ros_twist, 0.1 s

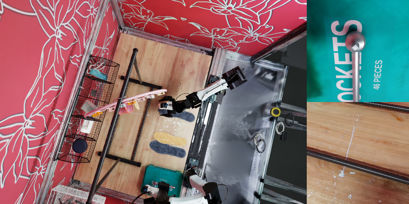R 321 -68 112, 78 31 -54, 34 -94 -5, 91. L 187 414 134, -1 -1 -100, 5 -100 1, 62. Camera 350 20 1314, 3 -9 -100, -96 -27 0

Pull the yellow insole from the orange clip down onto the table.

right_twist: {linear: {x: 0.098, y: -0.077, z: 0.065}, angular: {x: 0.31, y: -1.00, z: 0.24}}
right_gripper: {position: 0.092}
left_twist: {linear: {x: 0.000, y: 0.000, z: 0.000}, angular: {x: 0.00, y: 0.00, z: 0.00}}
left_gripper: {position: 0.062}
